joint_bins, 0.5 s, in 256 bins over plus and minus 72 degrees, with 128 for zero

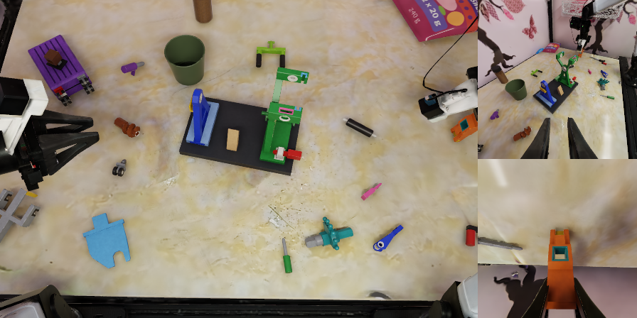R joints -11 113 89 -62 19 -105, 368 -432 86, 0 -34 -94, 100 4 -2, 28. L joints 21 66 52 -56 72 69, 251 230 235, 44 -84 -30, -89 -46 0, 22. Camera -2 12 712, 41 1 -91, 1 -100 -1

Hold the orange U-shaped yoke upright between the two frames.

128 127 135 123 128 128 0 128 128 128 128 128 128 61
